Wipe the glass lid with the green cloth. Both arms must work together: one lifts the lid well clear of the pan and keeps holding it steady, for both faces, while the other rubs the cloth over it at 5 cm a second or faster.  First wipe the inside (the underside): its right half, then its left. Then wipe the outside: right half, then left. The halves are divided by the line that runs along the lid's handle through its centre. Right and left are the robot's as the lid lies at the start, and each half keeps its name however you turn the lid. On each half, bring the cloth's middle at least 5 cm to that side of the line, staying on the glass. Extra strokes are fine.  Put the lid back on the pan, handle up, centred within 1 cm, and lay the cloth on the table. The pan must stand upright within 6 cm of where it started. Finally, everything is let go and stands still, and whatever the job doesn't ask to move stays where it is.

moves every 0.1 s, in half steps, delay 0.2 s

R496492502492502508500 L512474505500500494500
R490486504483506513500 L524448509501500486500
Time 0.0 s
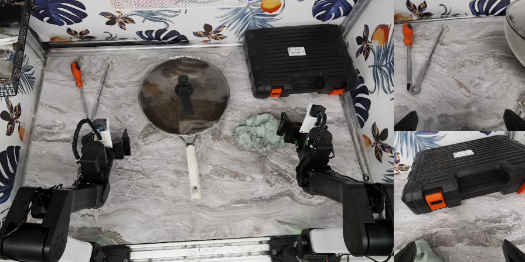C567 R583706350506535594599513489093 L432715342497543590600504501093

R484470507475512523500 L547410520501500478500
R478456509471516531500 L563380531501500472500
R476468501458522536500 L581380530491498472500
R478488489448528540500 L585398522479494473500
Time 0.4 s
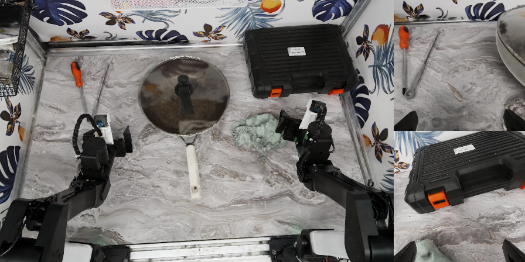C567 R581703352505542591597518487093 L437707344501543590600498500093

R475508477436534543500 L593420516467492478500
R475514467430538545500 L595430514461488482500
R474524461422542542500 L600442511458484490500
R474538453414546540500 L602460511454482496500
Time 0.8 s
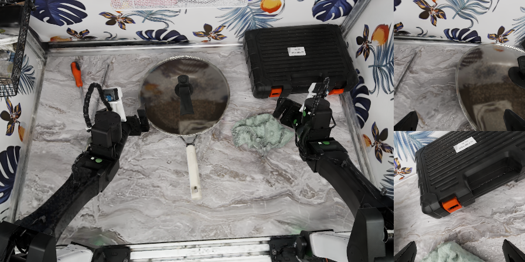C567 R576695355504558581590533472093 L455685351511544589599483497093

R473546443408548534500 L598492502452482506500
R473544433405548530500 L590506500453482514500
R471538425405546524500 L578530494457482524500
R472530419405542520500 L573544489463484530500
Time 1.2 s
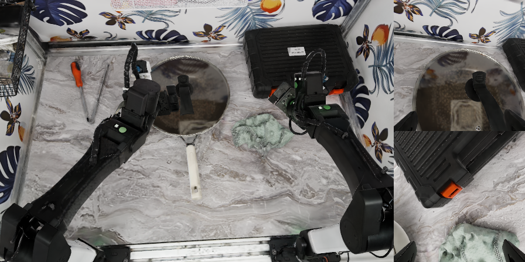C567 R571695355503583556575535444093 L477673356512557581598478501093

R476526417413536514500 L553560482466488536500
R480520417421530510500 L537566482472490539500
R487514423442522505500 L507546484481490529500
R493506436460512502500 L486522489491490522500
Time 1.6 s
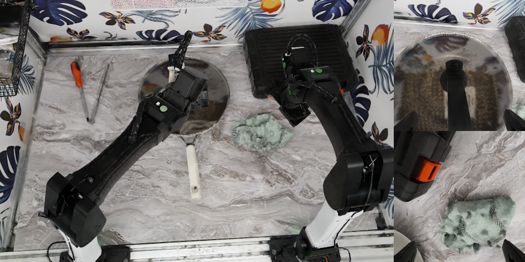C567 R566698353501598521559517421093 L494678357504571570599489505093

R496502450474506501500 L476500493497490512500
R498498466482504499500 L482488497502492508500
R497498476488502499500 L486486501504494506500
R499498480490502500500 L488486503504494504500
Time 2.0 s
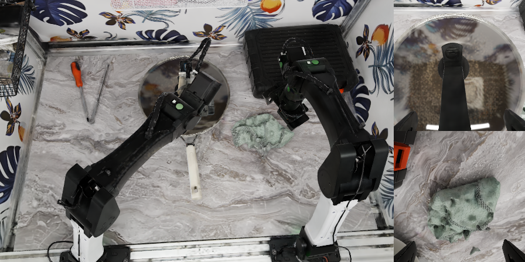C567 R566699347500600505554505416093 L495684354496576564600499507093

R499500484490500500500 L490488504504496504500
R498500490494500500500 L494492502
R498502494 L496496500
R500502496 L498500500
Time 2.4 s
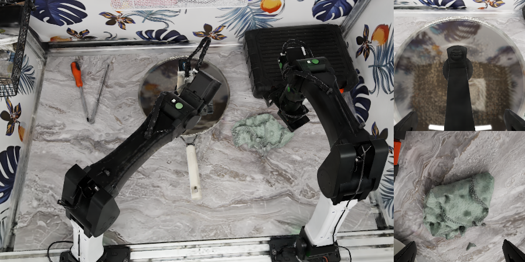C567 R565698345500600502553502415093 L494683355493576565600501509093

hold
hold
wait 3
R504518500 L500506508500500500462
R506534500 L499512516500500500462
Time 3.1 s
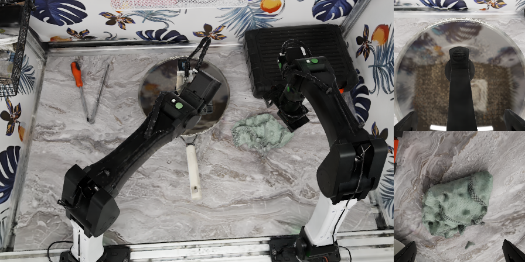C567 R565698344500600501553501415093 L494683355492575566600501510093

R508556502500502500500 L499518526500500498479
R510564508 L500526538
R507570512 L498532548
R507574516508500500500 L500534552500500498500
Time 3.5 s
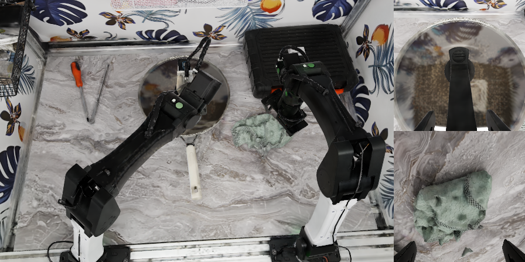C567 R565704342500600497553498415093 L493683356492575566599501510056

R507574520508502500500 L504532546
R507572522508502500500 L508530540
R507562522508502500500 L508526534
R507554520508500500500 L509524530
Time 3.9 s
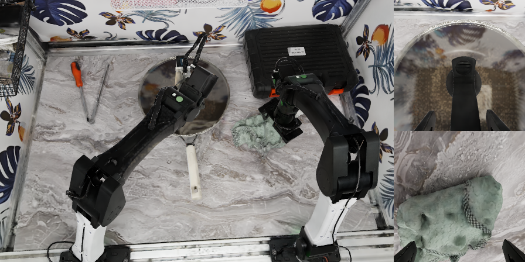C567 R565716341500600497553497415093 L492688362490575565599502513055

R507550514 L507520526
R507554512 L507516520
R507552512 L507512516
R508552510 L507512512
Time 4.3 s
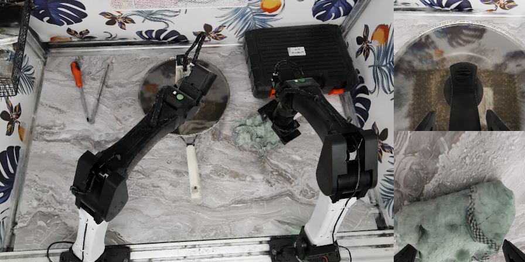C567 R565718342499600499553500415093 L492691365490575566599502513055

R508552508 L507512512
R508552506 L508512510
R508550506 L508512510
R508550504 L506510508
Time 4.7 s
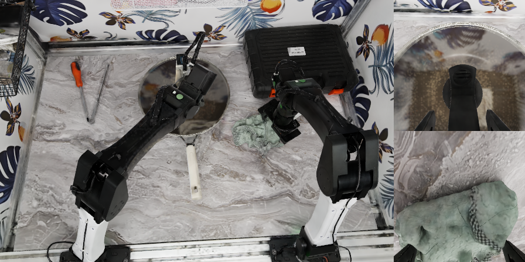C567 R565718343499600501553502415093 L492691366491575566599502512055

R508550502 L504504504
R508550502 L504500502
R508550502
R508550502
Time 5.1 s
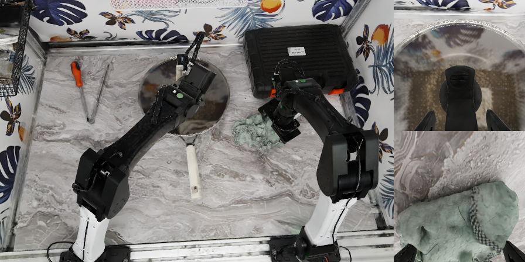C567 R565718344498600502552502415093 L493693367492575565599501511055

R508550500
R508550500
R508550500
R500500500500500500500
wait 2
R502502502
R502502502
R502482502
R502462502
R512460507500500498500
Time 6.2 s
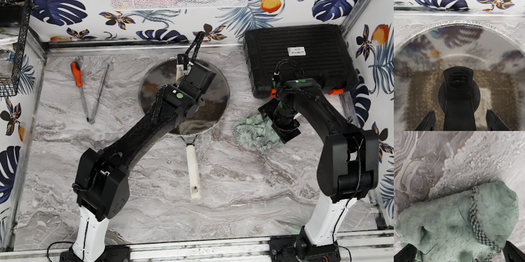C567 R566718344498600502552502415093 L493693367493575565599500510055

R520460511498500496500
R518470509
R518482503
R516494499
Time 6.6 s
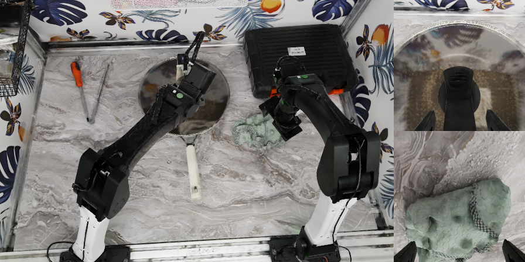C567 R566714345498600502552502415093 L493693367493575565599500510055

R514498501
R512498503
R512496507
R512494507
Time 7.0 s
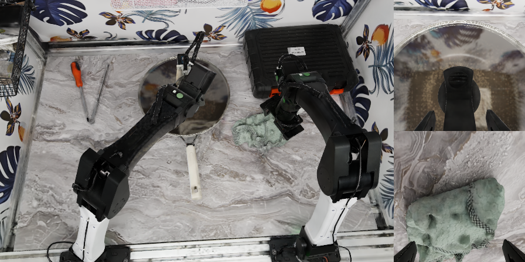C567 R566713344499600500552501415093 L493693367493575565599500510055

R508496506
R504498502
hold
hold
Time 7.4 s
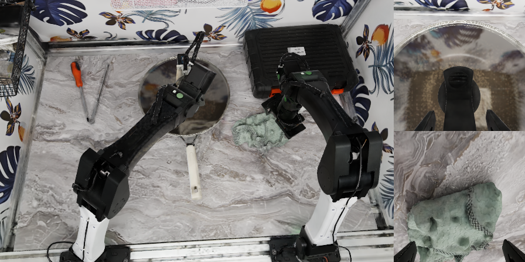C567 R568712345500600500552500415093 L493693367493575565599500510055

hold
R498514500
R496526498
R496544498
R496560496
R496562498
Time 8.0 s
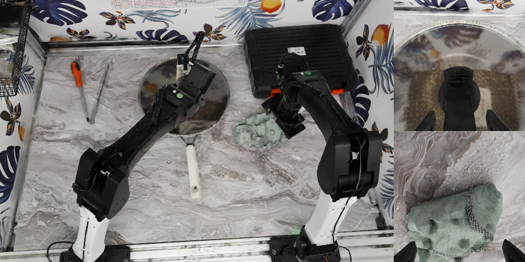C567 R568713345500600500552500415093 L493693367493575565599500510055

R496558502
R496544502
R496544502
R496540500
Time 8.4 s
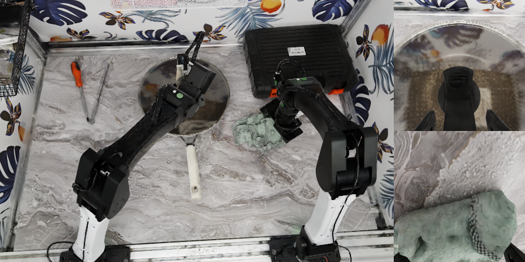C567 R568720344501600499553499415093 L493693367493575565599500510055

R496536500
R496536500
R496534500
R496534500
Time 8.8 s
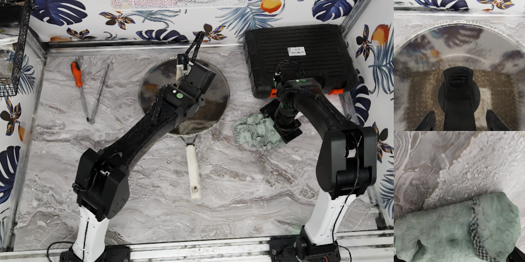C567 R568721344500600500553500415093 L493693367493575565599500510055

R496532500
R496530500
R496530500
R496530500
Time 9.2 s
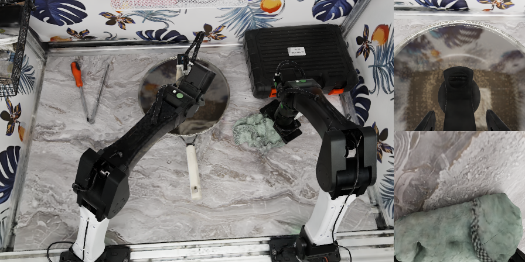C567 R568721344500600500553500415093 L493693367493575565599500510055

R496530500
R496530500
R496528500
R496530500
R496530500
R496528500
R496530500
R496530500
R496528500
R496528500
R496528500
R496528500500500502460 L500500500500500500460
R496528500500500502460 L500500500500500500460
R496530498500500502460 L500500500500500500463
R494530498500500502460 L502500500500500498469
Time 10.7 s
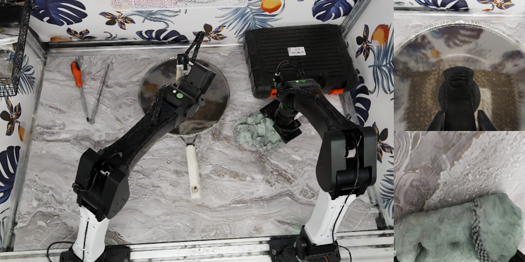C567 R568721344501600501553500415091 L493693367492575565599501510034

R494528498498500502460 L502500500500500498469
R494528496 L502500500500500498469
R500516494 L502490500
R504504494 L502480500
R519476489 L502454500
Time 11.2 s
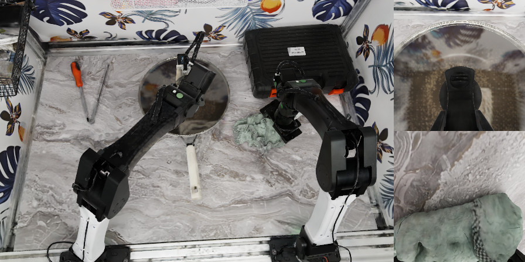C567 R568721344501600501553500415090 L493693367492575565599501511031

R531450483 L502430500
R545414478500500502460 L500396500
R564396465494500496460 L500366500506502498490
R548386460500500502467 L498350500510502490490
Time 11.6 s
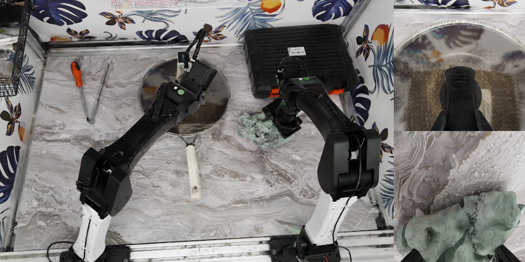C567 R568717346497600504553504415062 L493691366491578562599503511031

R513360469518494509476 L496336500517504483490
R477354471535492522492 L492338496519506473490
R455360472545492530500 L488348491518506467490
R437376473552492538500 L484362489516508461490
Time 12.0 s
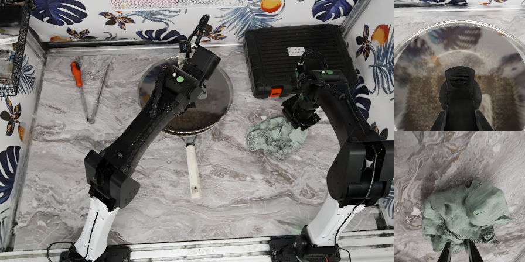C567 R576704342498600504552505415018 L494680364494582557600502508031

R427392477556490545500 L485358485516508455490
R415396484564488549500 L489342479521510445490
R404392496572488551500 L495320474525512437490
R398386499578488554500 L499308468529514431490
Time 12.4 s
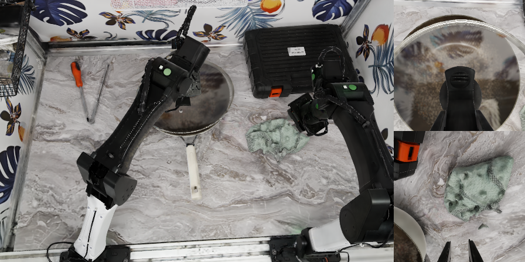C567 R570688336483595526552531421018 L491677361503588548600493506031

R392378503582484556500 L505304470533514425490
R390374503581482560500 L511316470534514421490
R392370503583482562500 L517324473534516417490
R392364497581480562500 L521330477536516416490
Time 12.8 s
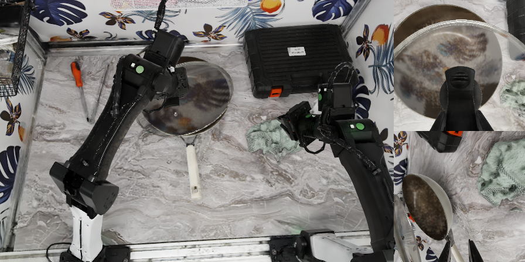C567 R558678333462577552545564438018 L487669354522588542596473506031

R394358493583478562500 L527328477538518412490
R398348487581476564500 L531320475542520410490
R405344482581476564500 L533312471546522408490
R413340474577476564500 L535308470548524410490
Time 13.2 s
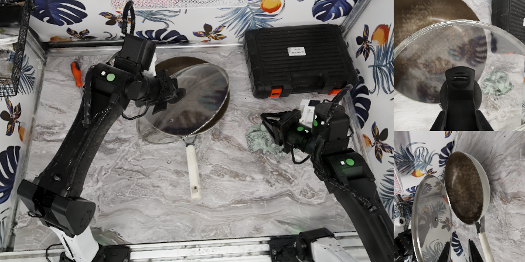C567 R543669331442546568529589465018 L483665348542583538587451511031

R420336464575476566500 L536304466550526410490
R428334457573476565500 L536304462552530412490
R436338451571478565500 L536306458552532416490
R446350449563480563500 L534308456552534422490
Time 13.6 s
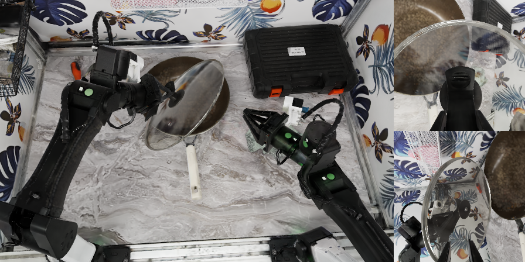C567 R530658329428510569507599492018 L481662344561570538570430514031

R456358446559482561500 L532310453553534426490
R471368445553484557500 L532314451553534434490
R482378445548486550500 L528318449555534440490
R498402452538492538500 L528324455554534450490
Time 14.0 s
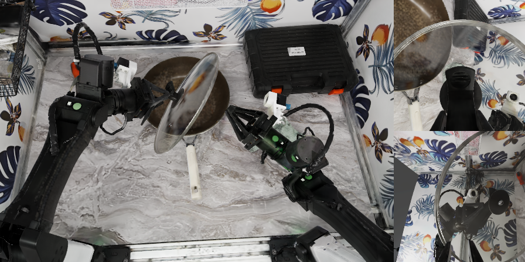C567 R518646326423479560483598512018 L480658341575554538553417515031

R508422458529494527500 L528330459556532459490
R512440464521496519500 L526338463556530465490
R509454470515496515500 L524344463555528469490
R507464472514496511500 L522348461553528470490
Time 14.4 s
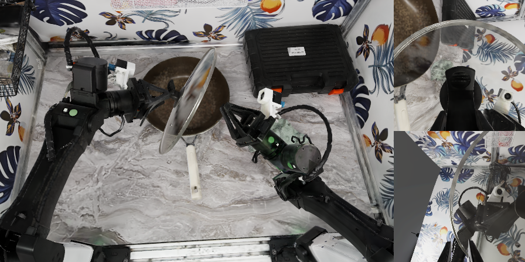C567 R516638323425461554469592523018 L481655340580546538544411514031

R505468472512494511500 L522350461553528470490
R505474476510496506500 L522356463551526472490
R505480480508496504500 L522370467549526474490
R503484486506498502500 L521396477541522480490
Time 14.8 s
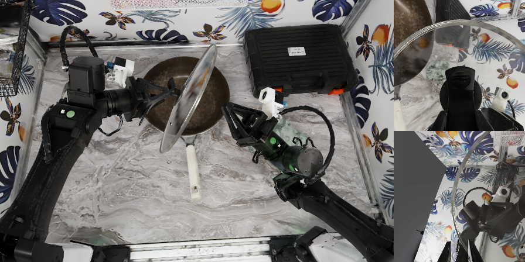C567 R516635322427456552465590526018 L481650339582541539541409510031

R500492490 L519426489531518485490
L514454501523512489490
R498504500 L510472508516506495490
R498504502 L505480512512502497490
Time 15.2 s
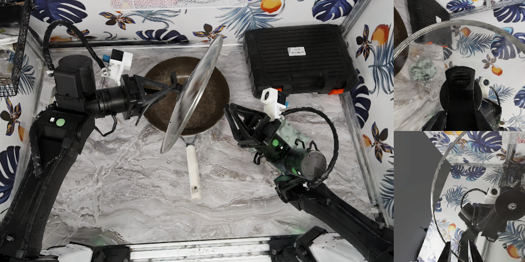C567 R517632320428453550463588529018 L483638334589529536533406495031

L503488512508500498490
L501496512
L500504510
L500510508
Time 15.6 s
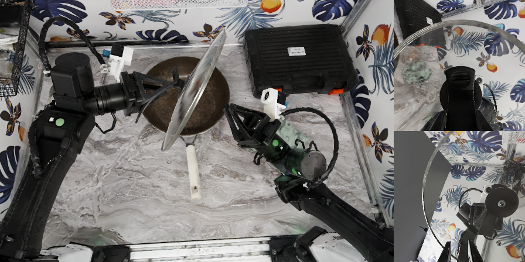C567 R517632320427453550463588529018 L484635334590525535530405488031

L500512508
L500512508
L500510506
L498506504
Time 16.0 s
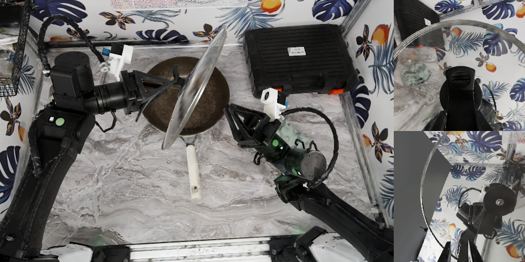C567 R517632320427453550463588529018 L484634335590524535530406487031

hold
hold
hold
R510516510492504490540
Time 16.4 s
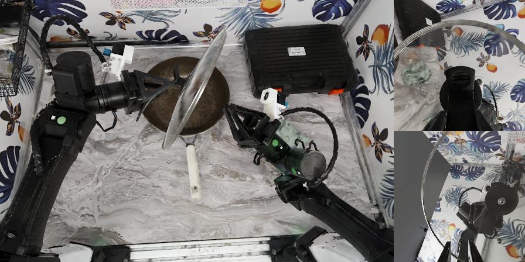C567 R517633320427453550463588529018 L484635335590524535530405488031

R519530519485510479540
R535552530474514465540
R548570540466520456535
R556594549456522448526
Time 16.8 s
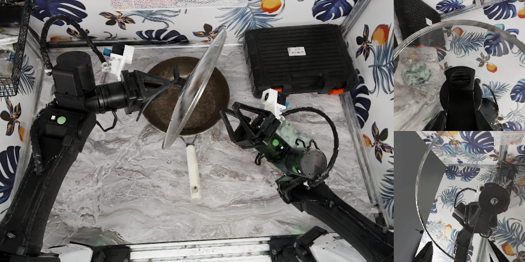C567 R518635321426460554469591526062 L484635335590524535530405488031

R556606553450522446509
R564616553445520441500
R570622549441520441500
R580626542435520441500
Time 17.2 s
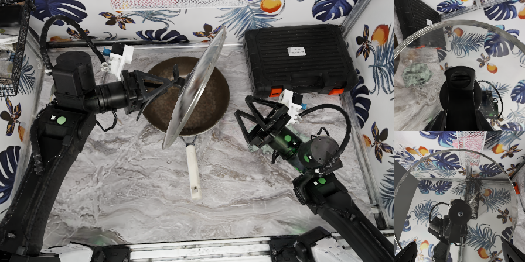C567 R528646328428489568493599510092 L484635335590525536531406488031

R584630538429520441500
R593636532421518438500
R599638525417518438500
R606632513415516438500
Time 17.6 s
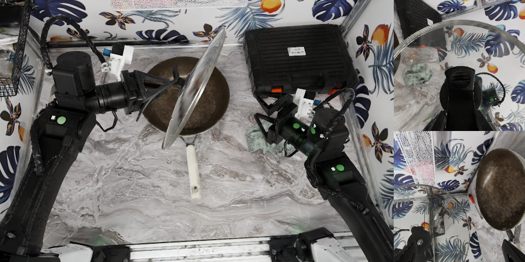C567 R540661336439529574520596479092 L484636335590525536531406489031

R610626503411516438500
R612616493411512438500
R613608485409510440500
R611600475411508442500
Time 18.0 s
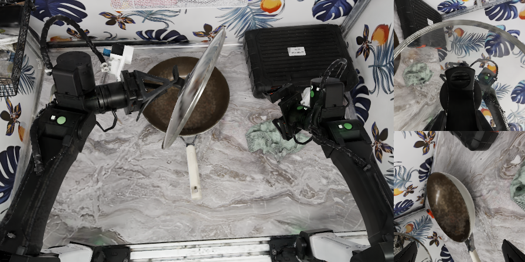C567 R554678343459572557541570442092 L484636335590525536531406489031

R610592469412508444500
R598574462424506450500
R588560460434504457500
R564534461455504470500
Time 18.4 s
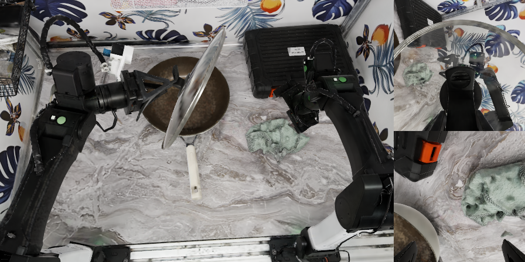C567 R567692346483596524552529420092 L484636335590525536531406489031

R544516466471502479500
R529504471483502487500
R523500481488502491500
R519500487490504494500
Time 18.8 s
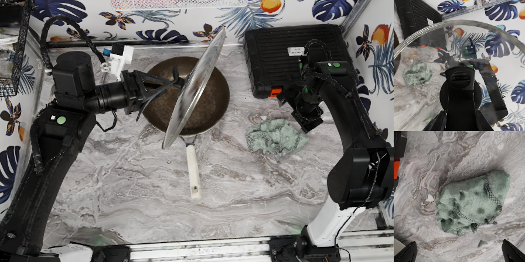C567 R574697344496600505554506416092 L484636335590525536531406489031

R517500489492504494500
R514502493492504494500
R510506494494502496500
R506506496
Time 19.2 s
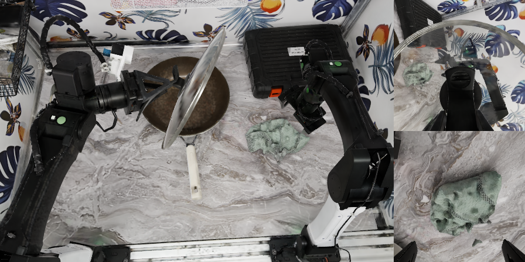C567 R576696342499600503554503416092 L484636335590525536531406489031

R502504498
hold
hold
hold
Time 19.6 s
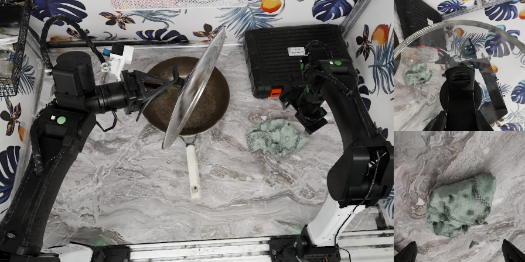C567 R577697342500600501554501416092 L484636335590525536531406489031

R502518496
R506536492
R513558489
R518566491
R514568501508498500500
R510568510512496501500
